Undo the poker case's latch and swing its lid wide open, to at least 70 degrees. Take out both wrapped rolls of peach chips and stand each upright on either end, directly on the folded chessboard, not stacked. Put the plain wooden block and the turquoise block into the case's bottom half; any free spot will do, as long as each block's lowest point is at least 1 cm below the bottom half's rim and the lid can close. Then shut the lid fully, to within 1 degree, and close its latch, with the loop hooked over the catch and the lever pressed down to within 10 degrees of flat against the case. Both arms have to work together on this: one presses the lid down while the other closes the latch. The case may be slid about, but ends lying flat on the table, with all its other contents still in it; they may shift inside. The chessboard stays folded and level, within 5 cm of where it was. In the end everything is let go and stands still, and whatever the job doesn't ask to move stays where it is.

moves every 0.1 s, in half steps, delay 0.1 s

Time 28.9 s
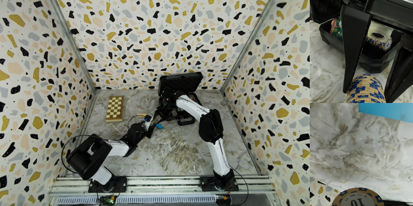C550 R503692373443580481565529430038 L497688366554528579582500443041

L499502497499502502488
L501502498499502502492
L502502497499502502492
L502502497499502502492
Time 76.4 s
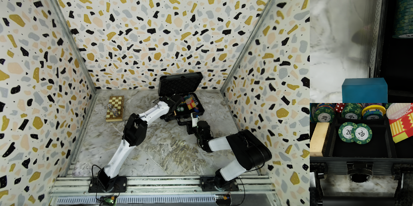C550 R563703379482543588598499520047 L519701393494591541595493530029

L547458538519530486490
L536464518512518489490
L528468511509510489490
L524468511508506491490
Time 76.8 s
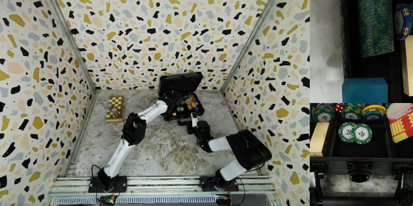C550 R563703379482543588598499520047 L522700398502589546598489516029

L522470510508504491490
L521470509507504490490
L516472508507502490490
L512472508507502493490
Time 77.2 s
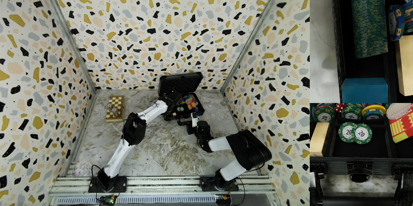C550 R563703379482543588598499520047 L524699399505588547598487514029

L508474505506500494490
L505478503
L502480501
L500484500
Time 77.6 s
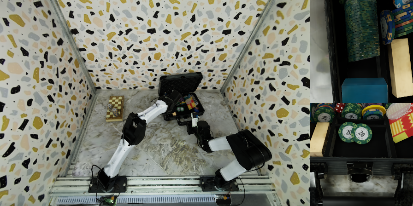C550 R563703379482543588598499520047 L525698400507587548598485513029

L498486499
L498490499
L498496499
hold
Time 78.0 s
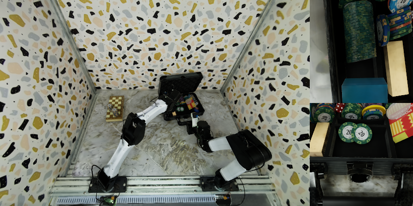C550 R563703379482543588598499520047 L525696400508587549598484513029

L498504499
L498504499
L498504499
L498504499
L498504499
L498504499
L498504499
L498504499
L501526510493500500490
L504546519486500500490
L507562522484500499490
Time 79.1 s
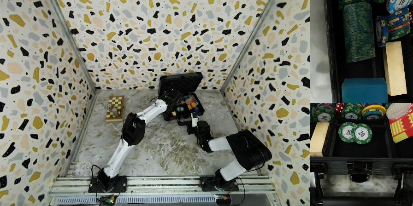C550 R563703379482543588598499520047 L526694400509586550598482513029

L500592514477500502490
L486606500476500508490
L485596497478500507490
L489580495485500505490
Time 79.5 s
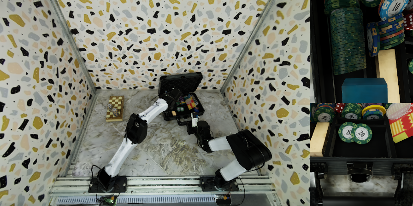C550 R563703379482543588598499520047 L528699404510588546597481514029

L492570497489500502490
L492568497491500503490
L493556500491500503490
L495544504494500501490
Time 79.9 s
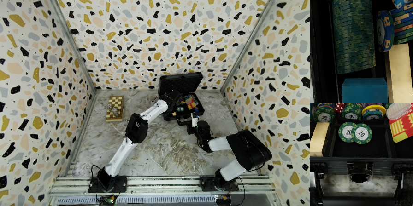C550 R563703379482543588598499520047 L527703403509589544598483514029

L495540504494500501490
L495540504494500501514
L493542503493500503506
L493542500493500503500
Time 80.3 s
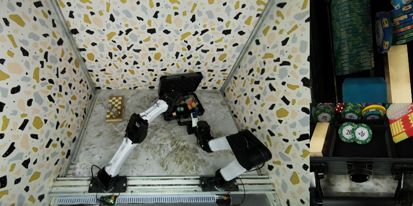C550 R563703379482543588598499520047 L527704403510589544597482514035

L494540498493500503500
L495528497493500503500
L499514497
hold
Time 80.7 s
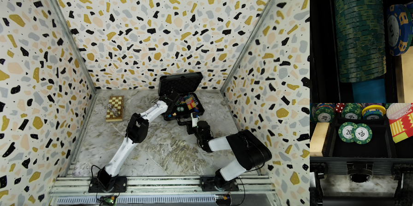C550 R563703379482543588598499520047 L527709403509591541597483515035

L497470493506500502500
L494442487509500504500
L486414484519506503500
L476382482528510504500
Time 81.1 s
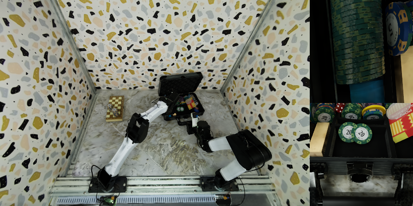C550 R563703379482543588598499520047 L527709403510590542597483514035

L456362491548526500500
L447352508564540496500
L440354526578554491540
L451346554589562484540
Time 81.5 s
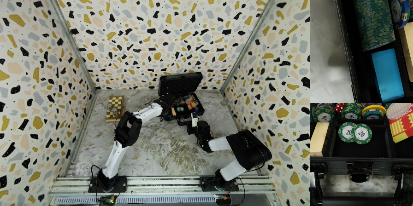C550 R563703379482543588598499520047 L518700396514585550599485499043

L466344566594568480540
L481342569597574479525
L497342574600578479516
L506344575598580480500
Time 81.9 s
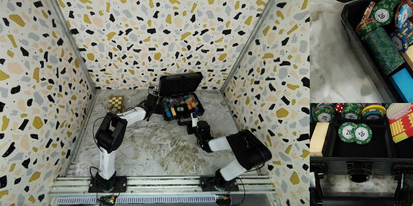C550 R563703379482543588598499520047 L505690403535565568593484467096

L520350587600582482500
L529364595599582483500
L540394600594582487500
L541404595590580489500
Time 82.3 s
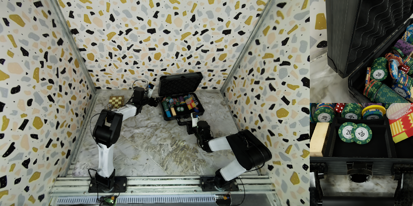C550 R563703379482543588598499520047 L502678420563533570576495435097

L539404566579568492500
L534404539568556494500
L529420502548540496500
L525438487533526497500
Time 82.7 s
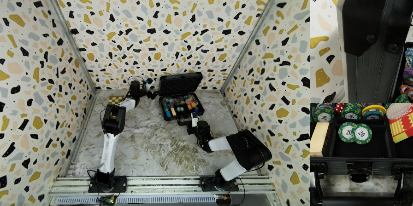C550 R563703379482543588598499520047 L504673436581511557556514418097

L519458481521516497500
L513466487517510499500
L511468490516508498500
L510470492514506500500
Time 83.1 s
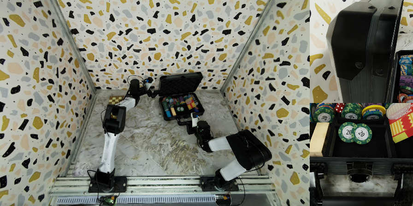C550 R563703379482543588598499520047 L505670435585507552550518415097

L508472495513504499500
L505476496508504498500
L504482498506502499500
L503490499
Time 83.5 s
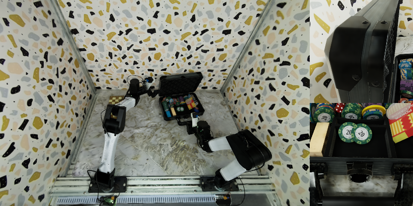C550 R563703379482543588598499520047 L506667435587504550548522415097

hold
hold
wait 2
L520498510
L541498522
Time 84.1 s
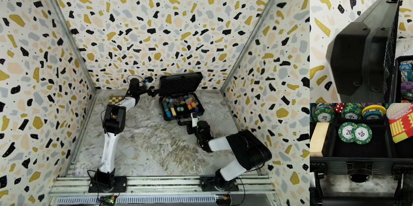C550 R563703379482543588598499520047 L506666435587503550548524415097

L561502528499498502493
L575522527495498504493
L560546496502496518494
L538556470514496533500
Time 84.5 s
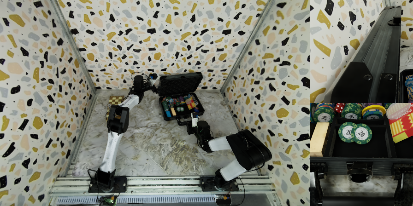C550 R563703379482543588598499520047 L515660437588499548546529416091

L518560450526492545493
L511542436537492550493
L522528419547492557493
L533530409554492564500
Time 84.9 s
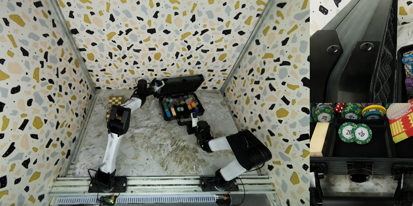C550 R563703379482543588598499520047 L518670432585510552542548423083

L531548404555496569500
L527562403558498573500
L509568420551502569500
L491564440547502564500
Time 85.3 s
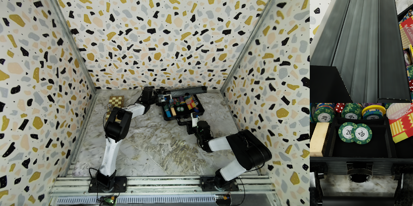C550 R563703379482543588598499520047 L524679416580524555520576438081

L483552456541502555500
L477540466537502550500
L468518465533502541500
L461504461530502534500
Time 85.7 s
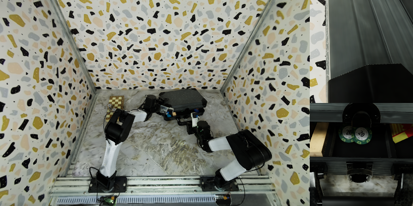C550 R563703379482543588598499520047 L524693407574537555493587451081

L445484452522500521500
L436472449514498511500
L441446459494482494493
L448424473474468481493
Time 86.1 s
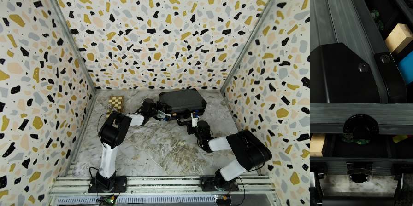C550 R563703379482543588598499520047 L518694399571542557482589457079

L472410489452450467486
L487418491433438459486
L509444501418430454486
L529464500410426451486
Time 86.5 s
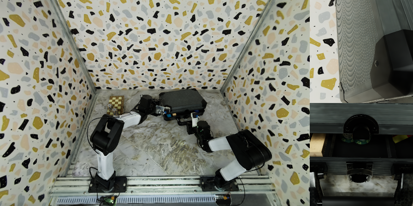C550 R563703379482543588598499520047 L515680399564542564505581442061

L540492500404420450486
L544520505399416449486
L546556506393416452486
L543578504391416455486
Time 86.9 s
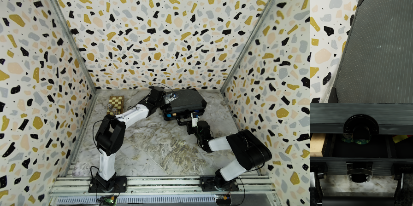C550 R563703379482543588598499520047 L526668401556549566546548425040

L525590495400428474486
L510592488412440488486
L490594479432458506486
L480594473447472516487
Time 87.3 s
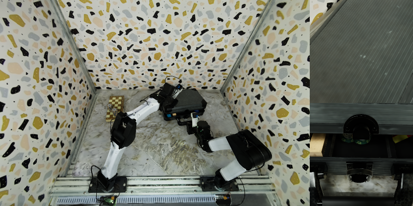C550 R563703379482543588598499520047 L536674405548566558572508431019

L476590468459484519490
L479580470469490518493
L485558476479492515495
L489538483486494510500
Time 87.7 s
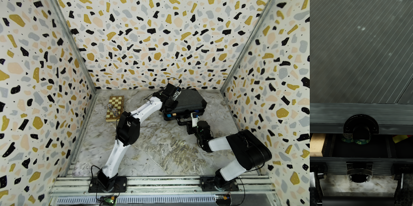C550 R563703379482543588598499520047 L534683402540577549577500436001

L490528486490496508500
L492528487492496509500
L492528487493496507500
L492528487492496509500
